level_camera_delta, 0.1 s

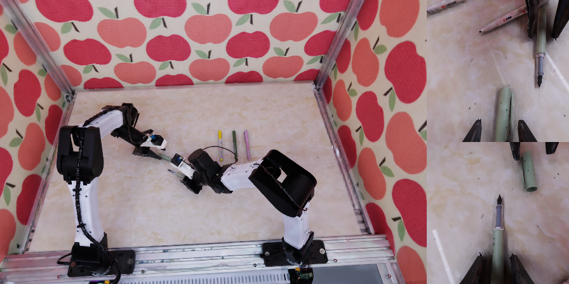R -110 897 412, -61 72 32, 46 0 89, 30. L -211 881 509, 68 71 -15, -31 10 -94, 36. Camera 913, -1 84 54, 100 1 0

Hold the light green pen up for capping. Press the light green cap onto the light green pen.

R503506499500503500498 L503517497496500500499
